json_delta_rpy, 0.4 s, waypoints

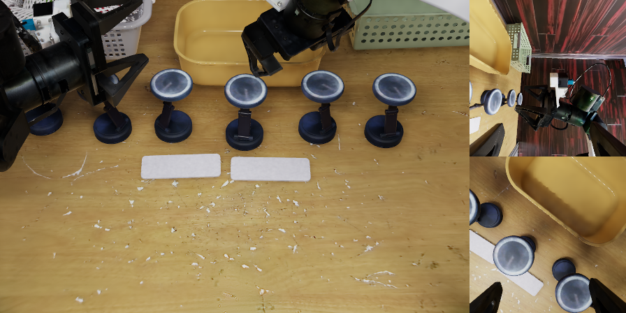R 385 -76 152, 32 22 -92, 60 -80 2, 88. L 347 113 219, 61 -79 -2, 3 0 100, 86. Camera -258 -1 726, 63 -1 -78, -1 -100 0

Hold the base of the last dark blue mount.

{"right": {"position": {"x": -4.1, "y": -12.0, "z": 14.0}, "rotation": {"roll": 1.6, "pitch": -0.3, "yaw": -0.3}}, "left": {"position": {"x": 0.8, "y": 1.0, "z": -0.3}, "rotation": {"roll": -0.1, "pitch": 0.1, "yaw": -0.2}, "grip": 1.00}}
